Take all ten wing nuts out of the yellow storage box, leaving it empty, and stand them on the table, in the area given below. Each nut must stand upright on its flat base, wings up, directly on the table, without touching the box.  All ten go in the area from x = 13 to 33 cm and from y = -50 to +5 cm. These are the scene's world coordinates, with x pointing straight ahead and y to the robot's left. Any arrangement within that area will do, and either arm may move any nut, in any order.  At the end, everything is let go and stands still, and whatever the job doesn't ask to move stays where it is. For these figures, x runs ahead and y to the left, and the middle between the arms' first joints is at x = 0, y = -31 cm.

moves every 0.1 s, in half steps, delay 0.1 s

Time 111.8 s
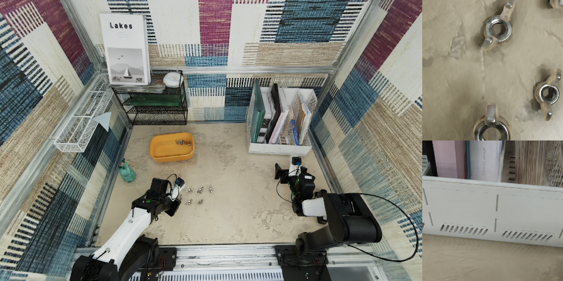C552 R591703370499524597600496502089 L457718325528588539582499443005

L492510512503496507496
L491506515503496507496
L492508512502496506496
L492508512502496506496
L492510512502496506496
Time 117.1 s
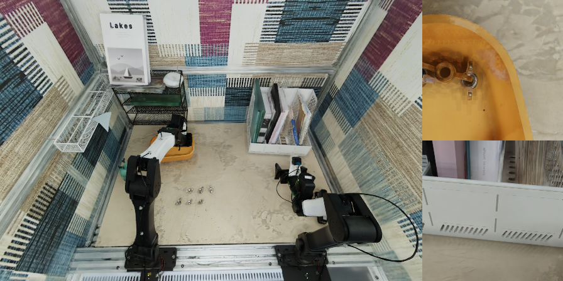C552 R591703370499524597600496502089 L465706404521585549598482490018

L493526529500494500500
L493522526
L492522522498496501500
L492524519
L494528518
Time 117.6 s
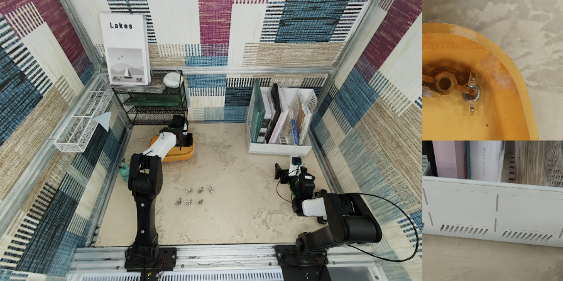C552 R591703370499524597600496502089 L466709407520585548598481491018

L493532513
L493530513497496503500
L493526513
L492524512
L492518512
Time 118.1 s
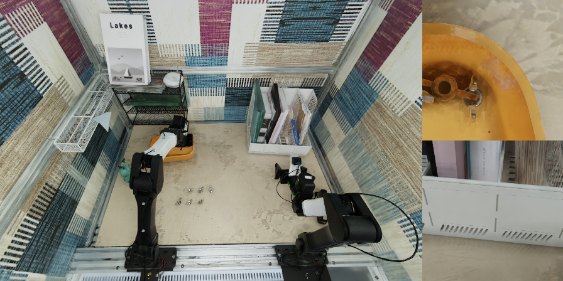C552 R591703370499524597600496502089 L465712407520586548598482492018

L493514511
L493512511
L493512508
L494510505
L497504503
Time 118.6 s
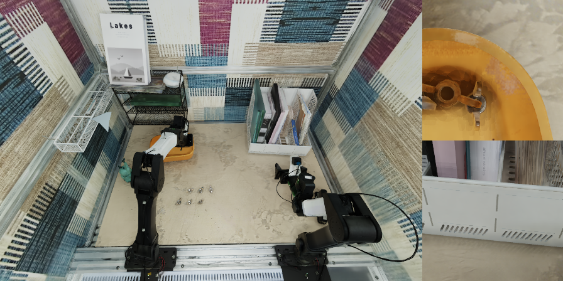C552 R591703370499524597600496502089 L465714408519586547598482493018

hold
hold
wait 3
L500506503
L501508507502502499500
L500512510504502499500
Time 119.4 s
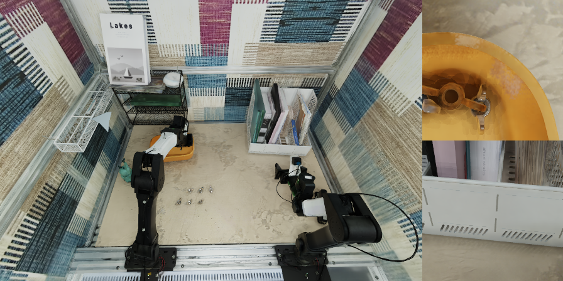C552 R591703370499524597600496502089 L465714409518586548598482494018

L500514513
L500514516506500498500
L498518517506500498500
L498518517506502498500
L498516517506502498500
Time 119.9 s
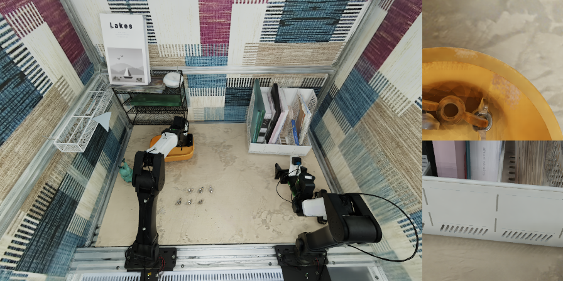C552 R591703370499524597600496502089 L464716411519585549598482494018

L499516511
L501518504
L501518502500502500500
L502522499
L501530494
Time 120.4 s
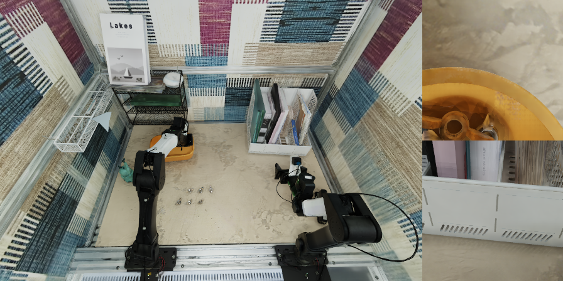C552 R591703370499524597600496502089 L464718413518584551598482494018

L501528494496502501500
L501526494
L502528493494502499500
L502526493
L502520493
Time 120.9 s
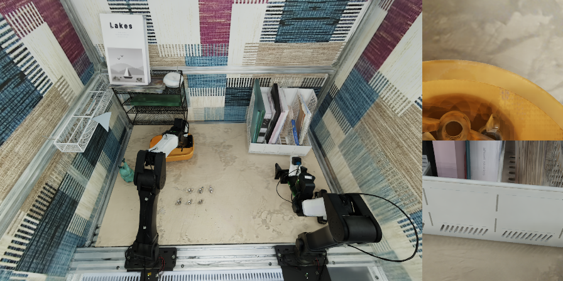C552 R591703370499524597600496502089 L464721413518585549598482494018

L501514494
L502510496
L502510496
L501510494
L502510496
L501510494
L501508494
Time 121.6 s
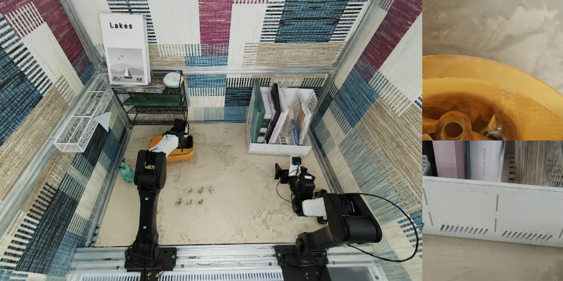C552 R591703370499524597600496502089 L464723413518585549598482494018

L499506496
L502502499
hold
hold
L500500500500502500481
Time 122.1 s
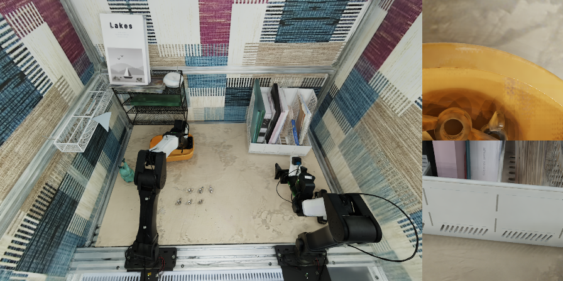C552 R591703370499524597600496502089 L464724412518586548598482494018

L500500500500502500481
L500500500500500500495
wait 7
L507490497501502502497
L515478493504502502497
L514450486511504501497
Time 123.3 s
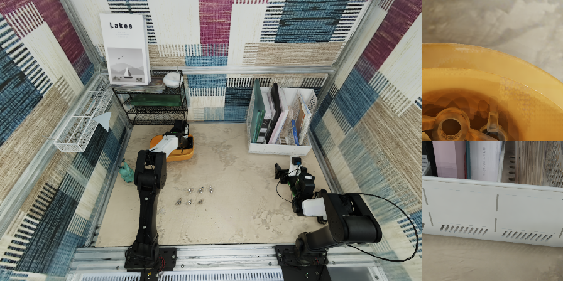C552 R591703370499524597600496502089 L464724412519585548598482494003

L511420478516504500497
L507382471522512505497
L505342478533522509497
L505358491532520508497
L495364468532526510497
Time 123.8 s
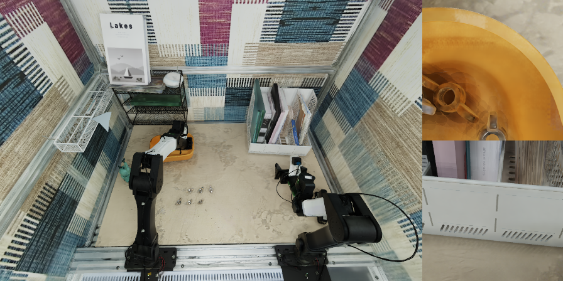C552 R591703370499524597600496502089 L464714407520583552598484488003

L484386439527532514497
L479410411520536515497
L479412417521536514497
L482418424523536512497
L488438422520536512497
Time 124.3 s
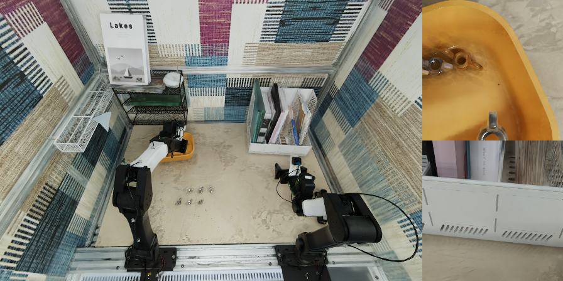C552 R591703370499524597600496502089 L460701394523579557595494470003

L491450419519538513497
L493456418519538511497
L493460418519536511497
L496466416520536509497
L499470419522536511497
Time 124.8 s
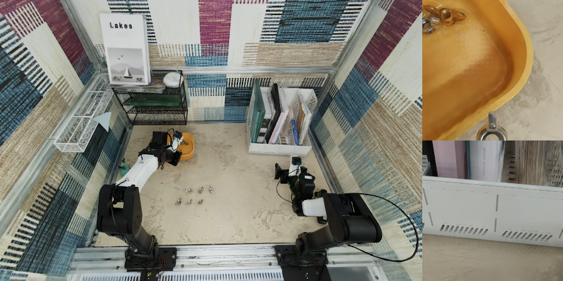C552 R591703370499524597600496502089 L455698376528579555588502452003

L503482421519538511497
L502490423519538511497
L504498425518536509497
L505510427515536509497
L509518431512536508497
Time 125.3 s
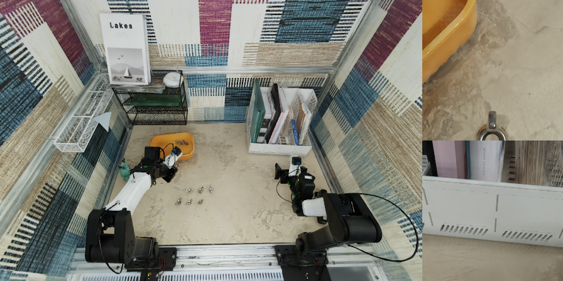C552 R591703370499524597600496502089 L453702358533579552577510437003

L511522437511536507497
L510532443505534506497
L511538450501530504497
L511536460500526503497
L513534471494520499497
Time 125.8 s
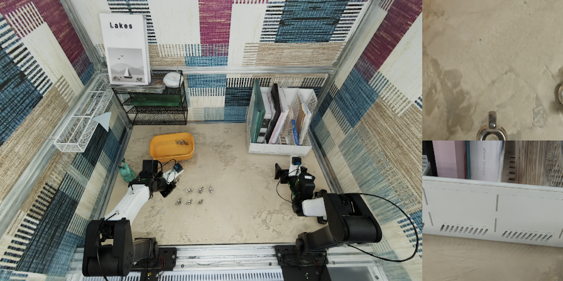C552 R591703370499524597600496502089 L453713345537582544564512424003

L511530481492514496497
L508528488489510496497
L508522488492508496497
L509512492496506495497
L509508492496504495497
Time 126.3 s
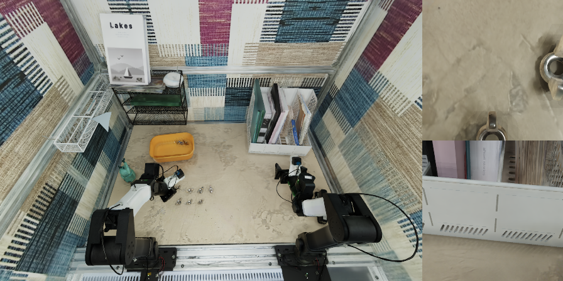C552 R591703370499524597600496502089 L453721342538586535560506420003

L509506492496504495497
L511508491493504495497
L510510490493504495497
L510510490493504495497
L511506491496504495497
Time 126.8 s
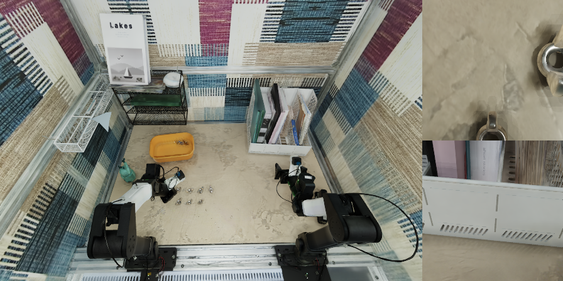C552 R591703370499524597600496502089 L453724341538587531560502420003

L511500494498504494497
L509496495499504496497
L509496492499504496497
L509496492
L509496492
L508496494
L507496492
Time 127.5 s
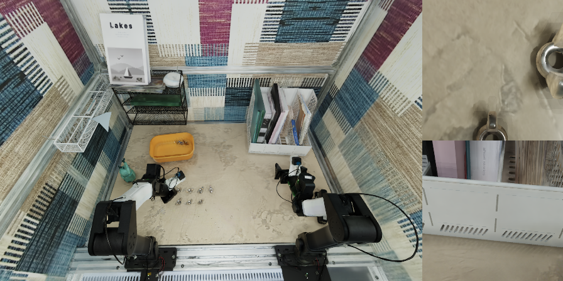C552 R591703370499524597600496502089 L453725341539587530559501419003

L505496493
L503496495
L502496499
hold
L500496503
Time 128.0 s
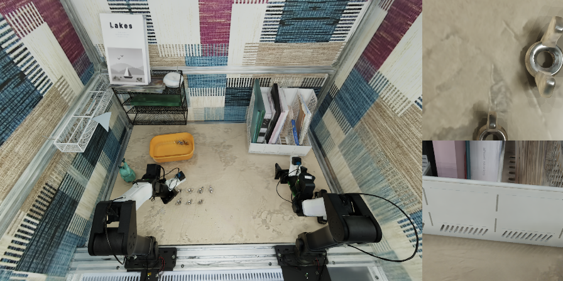C552 R591703370499524597600496502089 L454725340541587528558499419003

L500496503
L500496503
hold
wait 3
L498500501500500500524
L498498501500500500524
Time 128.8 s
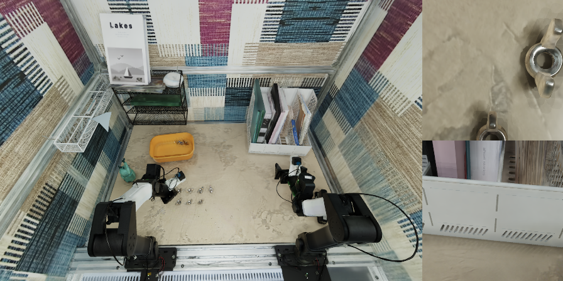C552 R591703370499524597600496502089 L454724340541587529558499419006

L500484500500500500517
L501468502
L500440510503502500500
L499418524
L499402547509512505494
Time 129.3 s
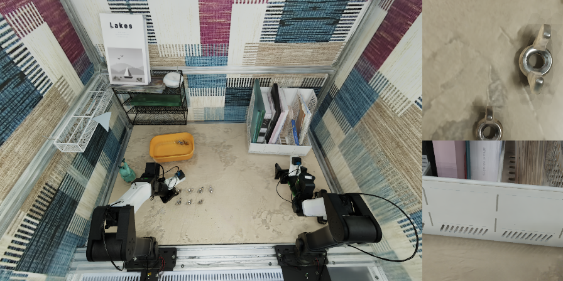C552 R591703370499524597600496502089 L454719340541587529558500419026

L499400560510520510494
L500412577513528516500
L500434585512532518500
L501464581509532521500
L498480577509530521500
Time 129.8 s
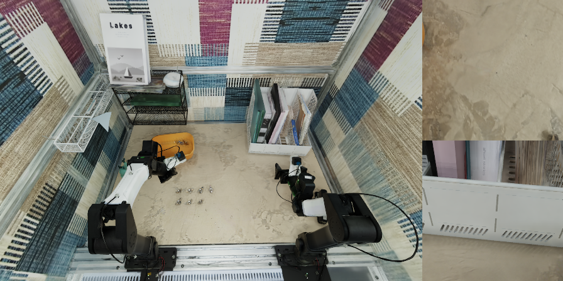C552 R591703370499524597600496502089 L454699357541584536547514413021

L498486571509528521500
L498488577512526521500
L500490582515528521500
L500494582515526521500
L500500585515526521500
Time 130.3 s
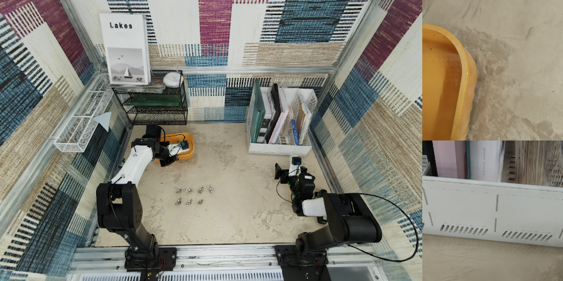C552 R591703370499524597600496502089 L455693373539584537528527408021

L501502587515526524500
L501506581513526523500
L503510583515526521500
L504514584515528524500
L502516576513524523500
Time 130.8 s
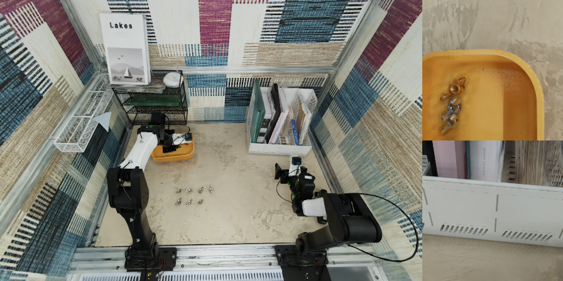C552 R591703370499524597600496502089 L457691390537584540509540409021

L506522577513526523500
L506526577515526524500
L504526569512522521500
L505538570513524523500
L506544567512524524500
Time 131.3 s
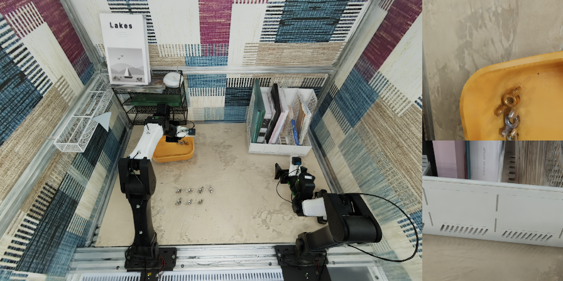C552 R591703370499524597600496502089 L459692405535583544490550414021

L506542562510522522500
L505552550505516519500
L503554536500512516500
L501554533497508513500
L500552528498504510500
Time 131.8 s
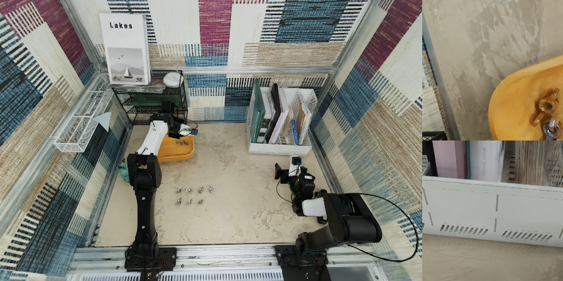C552 R591703370499524597600496502089 L460696415533582546474555420021

L499546518496502508500
L500544513495500507500
L500540513495500507500
L499542511495498507500
L498546510494498505500
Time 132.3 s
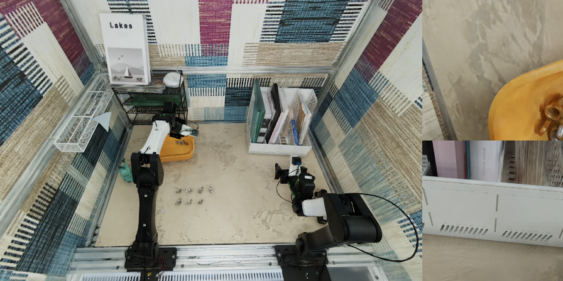C552 R591703370499524597600496502089 L461700418533583545471554421021

L499548508494498505500
L499548508494498505500
L498542510494498505500
L498534510497498505500
L498528510497498505500
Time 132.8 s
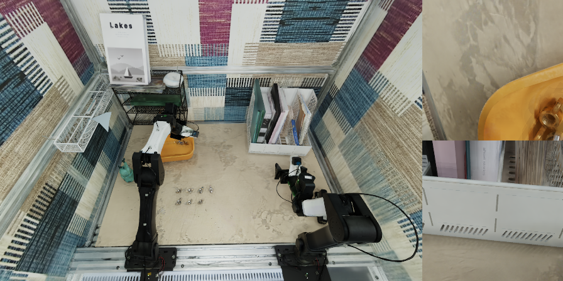C552 R591703370499524597600496502089 L461704418532584543471552420021

L498526507497498505500
L498526507
L498526504
L497520500
L497506500
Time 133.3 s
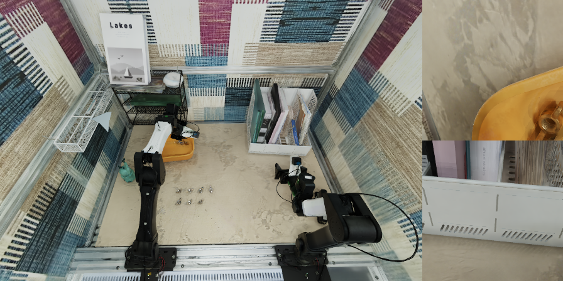C552 R591703370499524597600496502089 L461707419530585542470550419021

hold
L500496500
L500496500
L500496500
L500496500
L501496502
L501496502
L500496500
L501496502
L501496502
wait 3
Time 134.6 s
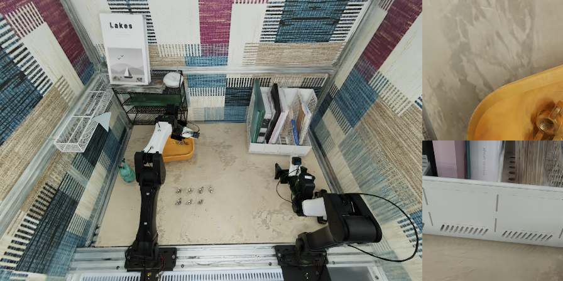C552 R591703370499524597600496502089 L461707419530586542470550419021

hold
L501504494500504500500
L501510492497508500500
L503516487497512500500
L503516487497510500500
L501520486496512501500
L502524483494514499500
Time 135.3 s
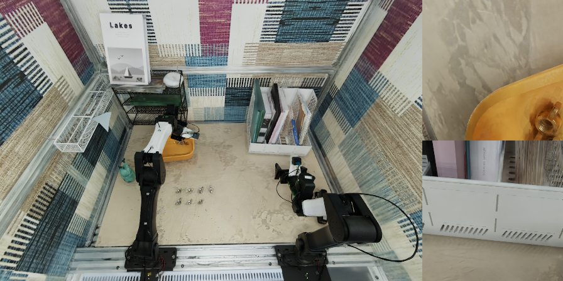C552 R591703370499524597600496502089 L461708419530586541467550420021

L501524482494516499500
L502524480494512499500
L502530483492510499500
L500532484492506499500
L500526490493504498500
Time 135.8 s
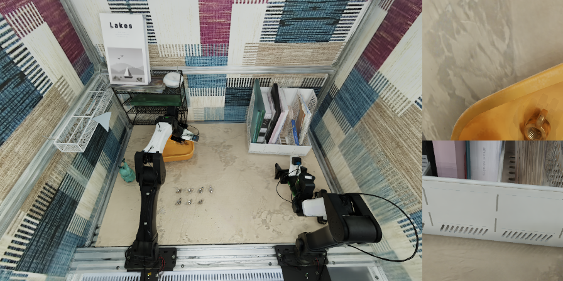C552 R591703370499524597600496502089 L462710417532587538462549421021

L500532490493504498500
L500538490493502498500
L500542490490502498500
L500544490490502498500
L499540493492502499500
